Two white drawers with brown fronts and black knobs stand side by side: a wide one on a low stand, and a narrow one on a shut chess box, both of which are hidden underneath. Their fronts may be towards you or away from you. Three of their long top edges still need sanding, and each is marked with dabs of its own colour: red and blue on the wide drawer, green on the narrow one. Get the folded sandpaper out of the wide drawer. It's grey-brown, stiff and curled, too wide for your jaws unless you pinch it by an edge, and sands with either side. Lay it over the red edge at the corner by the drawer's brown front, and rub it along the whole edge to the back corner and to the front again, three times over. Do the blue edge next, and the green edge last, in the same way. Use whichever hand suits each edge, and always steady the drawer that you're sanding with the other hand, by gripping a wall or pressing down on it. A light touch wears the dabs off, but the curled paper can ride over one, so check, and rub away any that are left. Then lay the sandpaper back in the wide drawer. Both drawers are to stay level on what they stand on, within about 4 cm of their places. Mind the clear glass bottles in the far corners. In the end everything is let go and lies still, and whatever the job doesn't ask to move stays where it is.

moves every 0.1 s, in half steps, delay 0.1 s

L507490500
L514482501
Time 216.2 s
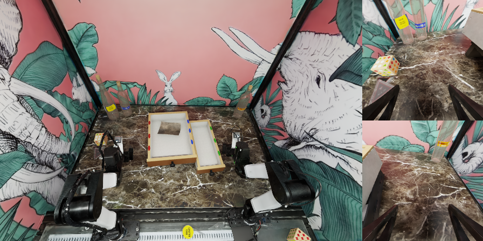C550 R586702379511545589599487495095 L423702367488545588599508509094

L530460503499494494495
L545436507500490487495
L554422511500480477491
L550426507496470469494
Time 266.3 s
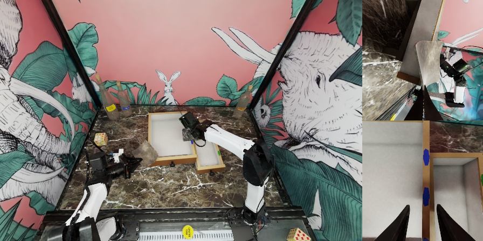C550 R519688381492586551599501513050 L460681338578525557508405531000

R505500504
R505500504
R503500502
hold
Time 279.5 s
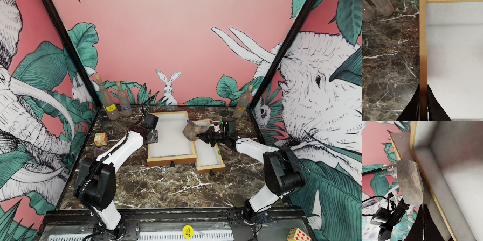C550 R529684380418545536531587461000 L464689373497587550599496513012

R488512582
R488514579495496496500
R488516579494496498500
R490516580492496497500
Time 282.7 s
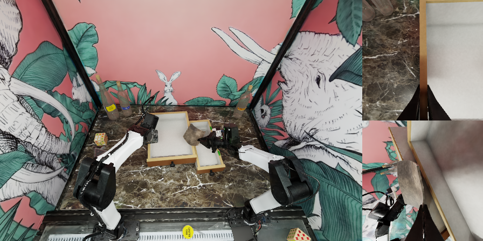C550 R531684369419543539529588463000 L464689373497587550599496513012

R507516405489500494500
R507514405488500496500
R505508421491498496500
R503504437494496498500
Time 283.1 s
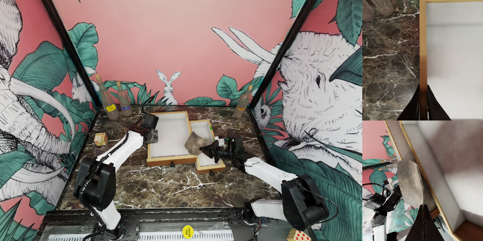C550 R532684355419544539530588462000 L464689373497587550599496513012

R498494483500494500500
R494484521508492503500
R490486556506492502500
R487488580506492502500
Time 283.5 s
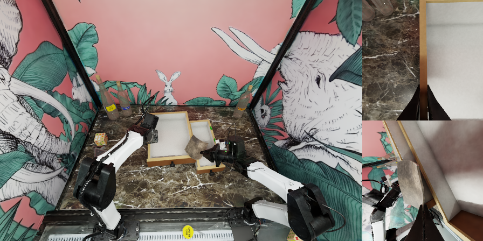C550 R532684352418544537530587462000 L464689373497587550599496513012

R486488582506494499500
R486494582506494499500
R486498582503494500500
R488500582500494500500
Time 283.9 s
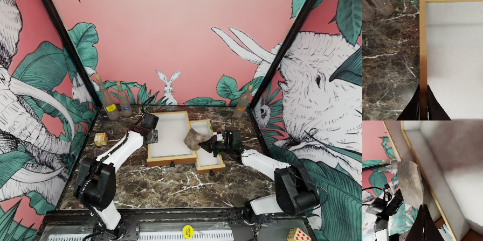C550 R531684366418545536530587461000 L464689373497587550599496513012

R488504582
R488508582498496499500
R488510579
R488512582497496498500
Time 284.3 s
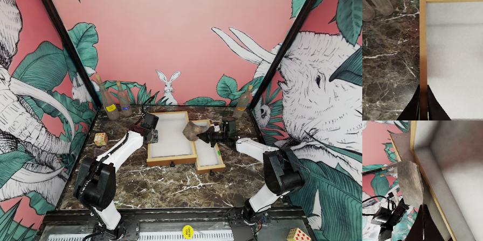C550 R529684380418544536530587462000 L464689373497587550599496513012

R488514582495496496500
R488516579495498496500
R488516579495498496500
R490518580494498495500
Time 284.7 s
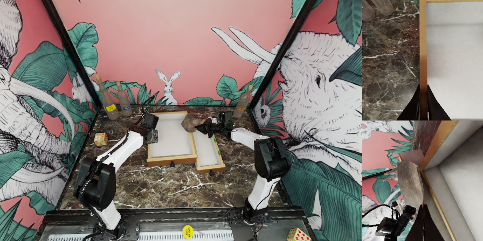C550 R527684394418544536530587462000 L464689373497587550599496513012

R492520580492498497500
R492520580492498497500
R490520576492498497500
R490520573492498497500
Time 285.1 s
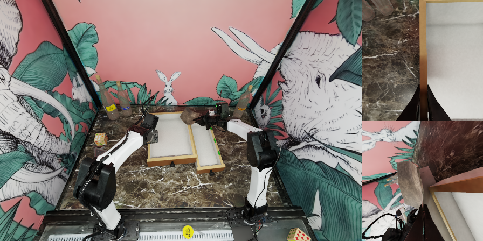C550 R526684409418544536530587461000 L464689373497587550599496513012

R492520547494496495500
R493518535494498495500
R494514531495498496500
R493512535
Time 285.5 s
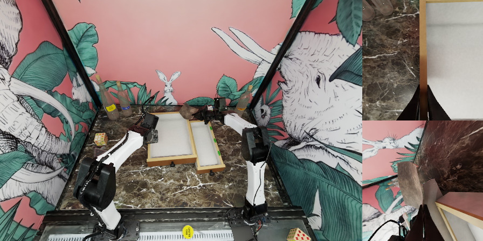C550 R525684418418545535530587460000 L464689373497587550599496513012

R495510534
R496508525
R495504519500498497500
R496500515501498498500
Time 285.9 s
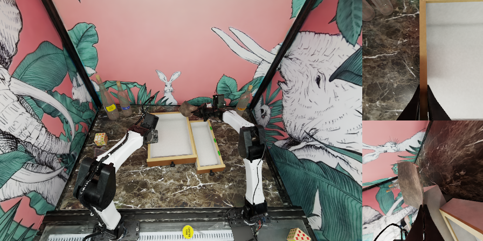C550 R524684422418546535531586459000 L464689373497587550599496513012

R495496516504498498500
R495494516506498499500
R494492518507498500500
R494496515
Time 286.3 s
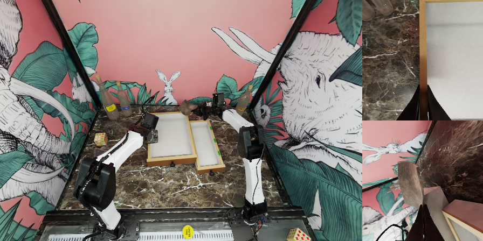C550 R524682424418545535531586460000 L464689373497587550599496513012

R495500514
R496504509
R496504509
R497504508
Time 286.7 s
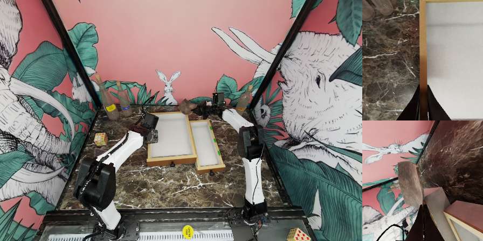C550 R523682425418545536530587461000 L464689373497587550599496513012

R497504508
R496504505
R498500503
hold
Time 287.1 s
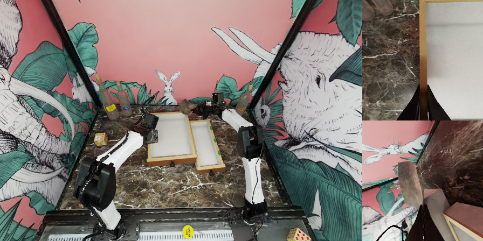C550 R523683425418545536531587461000 L464689373497587550599496513012

R497496500
hold
hold
hold
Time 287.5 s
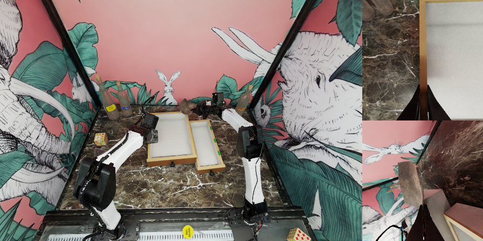C550 R523682426418545536531587462000 L464689373497587550599496513012

R506498489505500504500
R511498478511498508500
R514500448511498508500
R516490422508500506500
R511492416
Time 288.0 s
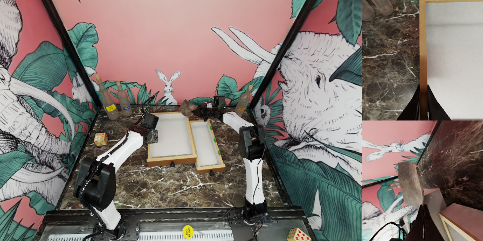C550 R525684422417541538529590467000 L464689373497587550599496513012

R510492414
R506494412
R507496408499502502500
R504496405
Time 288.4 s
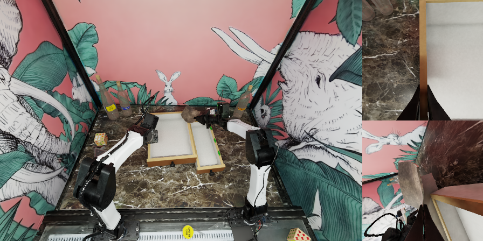C550 R528684409416539538527590467000 L464689373497587550599496513012

R504498402
R503498404
R504500402497500498500
R504502402
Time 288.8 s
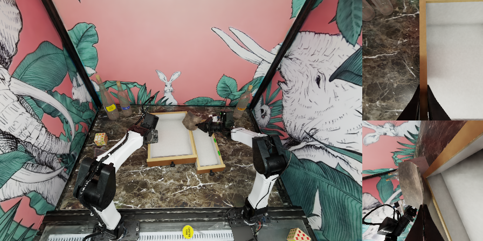C550 R529684396416539538527590467000 L464689373497587550599496513012

R505502404
R507506402497502498500
R509508402
R510510404494504498500
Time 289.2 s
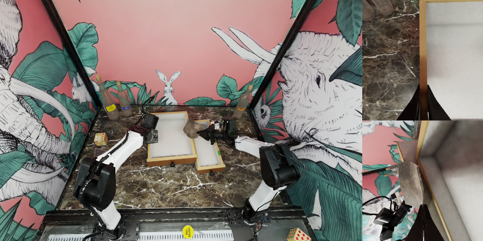C550 R530684382416539538527590466000 L464689373497587550599496513012

R511514403492504497500
R511518403490504497500
R512520398488504496500
R512518398487502498500
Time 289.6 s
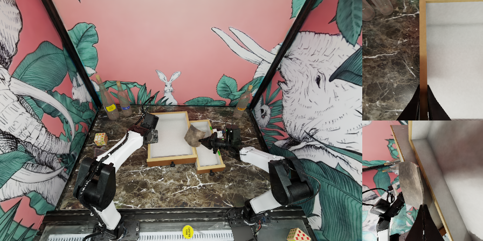C550 R532684368416540538527590466000 L464689373497587550599496513012

R515516398485502496500
R511512416488502496500
R509508432492502497500
R506500479500500500500
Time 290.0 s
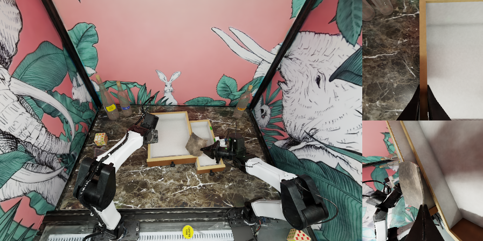C550 R533684355416541536528589465000 L464689373497587550599496513012

R505492514506498502500
R500494550503498502500
R496494575
R495494576504500501500
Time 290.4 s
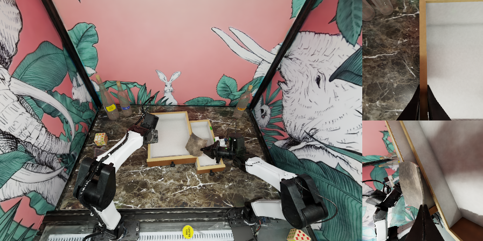C550 R533684358416541535529589464000 L464689373497587550599496513012

R493498575503500500500
R493502575498500499500
R495506576
R496510575496502499500
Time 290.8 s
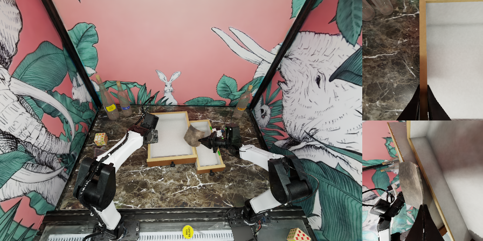C550 R531684372416541535529589464000 L464689373497587550599496513012

R496514572
R497516570494502498500
R497518573492502497500
R497520573491502496500
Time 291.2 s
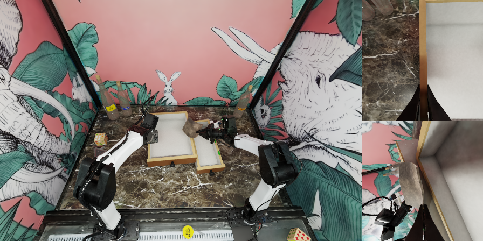C550 R529684386415540535528590465000 L464689373497587550599496513012

R498520572491502496500
R498522572490502497500
R498524572488504496500
R498524569488504496500
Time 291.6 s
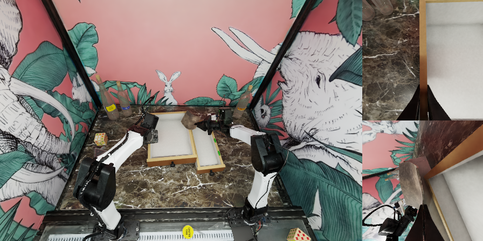C550 R527684401415540535528590466000 L464689373497587550599496513012

R498526569486504495500
R498528572486504495500
R500530570486504495500
R501530568486504495500
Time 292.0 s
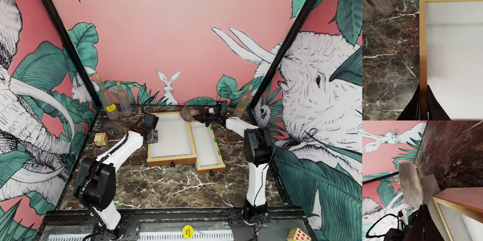C550 R525684415415540535528590465000 L464689373497587550599496513012

R500532566484504495500
R501526551488504496500
R503522535492504497500
R504502498500504497500
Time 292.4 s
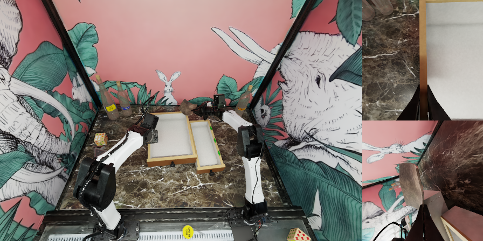C550 R524684427415540535528590465000 L464689373497587550599496513012

R503482477506504499500
R506486446506504499500
R510490420
R511490416
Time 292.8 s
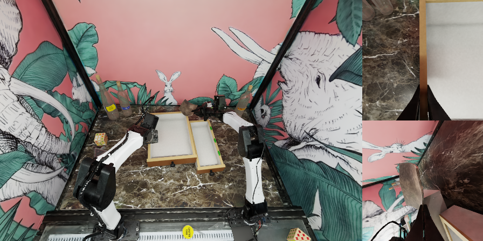C550 R525684424415539537527590467000 L464689373497587550599496513012

R508492413
R506494412
R505496408
R503496404500502497500
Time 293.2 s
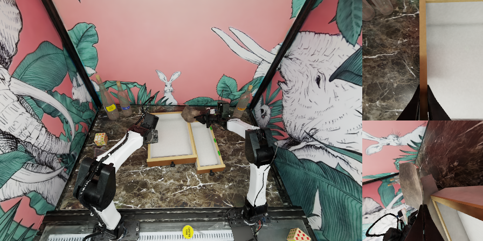C550 R528684411416539538527590466000 L464689373497587550599496513012

R501498403
R503500404
R504500402
R507502402498502499500
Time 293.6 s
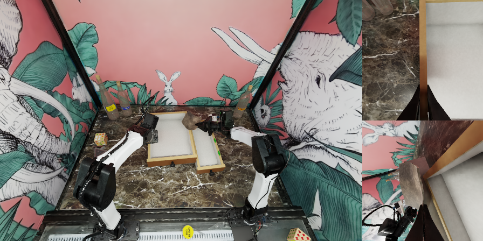C550 R529684397416539538527590466000 L464689373497587550599496513012

R507504402
R508506400
R508508400494502498500
R509510402494502498500
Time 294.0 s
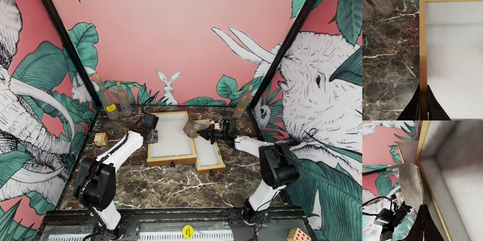C550 R530684382416539538527590467000 L464689373497587550599496513012

R511512400492502497500
R511514400490504497500
R511516406490504497500
R508518426490504497500
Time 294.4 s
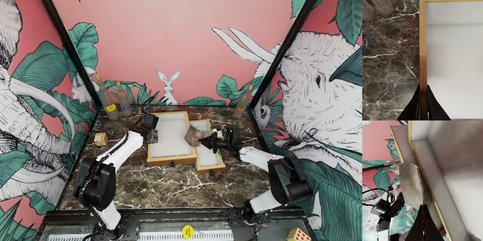C550 R532684368416540538527590466000 L464689373497587550599496513012

R510512437490502497500
R510508444490502497500
R510506444490502497500
R506504449492502497500
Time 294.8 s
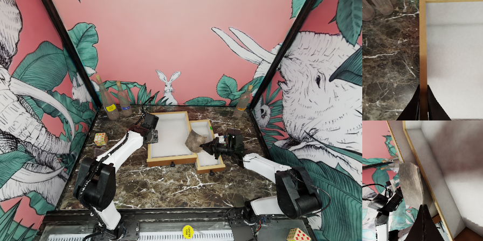C550 R533684361416541537528589465000 L464689373497587550599496513012

R507504458494502498500
R505506466
R506504472
R505500474497502500500
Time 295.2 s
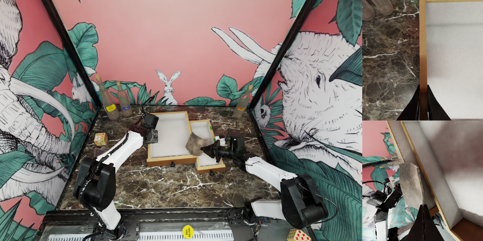C550 R533683356417542536529589464000 L464689373497587550599496513012

R505494471
R505492471500502500500
R502498474
R504504478 L500500500500500500539
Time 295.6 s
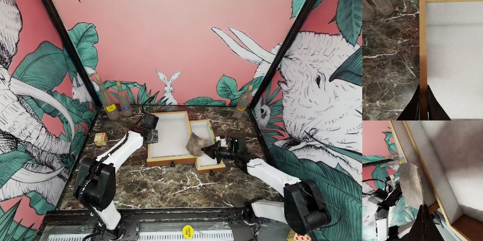C550 R534681355416541537528589465000 L464689373497587550599496513012

R503510482 L500500500500500500539
R505510484 L504502501500500497522
R504508485 L509502502
R504508485 L509502502
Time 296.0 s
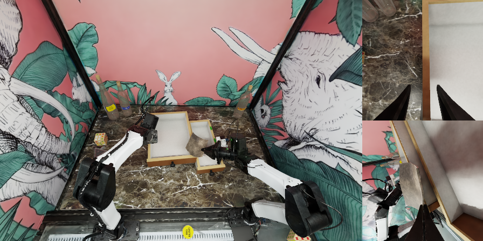C550 R534681354416541536529589465000 L462689373494586550599498514050

R502506487 L509502502
R500502493 L509502502
L509502502
L506502502
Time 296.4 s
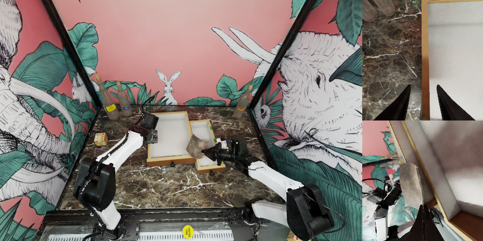C550 R534682352417542537528589464000 L463689373495587550599498514050

L506502502
L503502502
hold
hold
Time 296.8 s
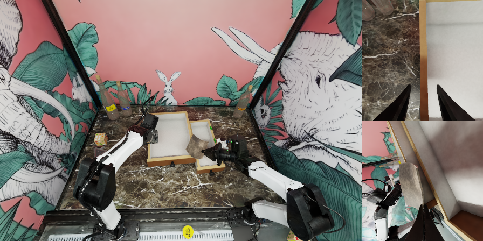C550 R534682352417542537528589463000 L463689373497587549599496513050

hold
R500492500 L500488503502500501515
R500486500 L500476503502500501515
R500470500 L507454490500502500507
